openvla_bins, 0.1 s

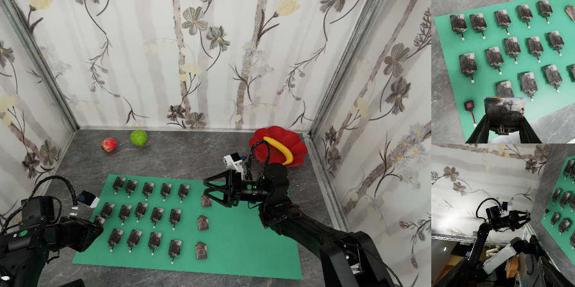R -20 126 699, -100 -6 1, -3 54 84, 75. L -364 258 747, 27 17 95, 92 24 -31, 33. Camera 874, 4 -67 -74

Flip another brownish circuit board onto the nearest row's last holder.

130 125 130 128 129 130 202 120 133 133 117 120 127 60
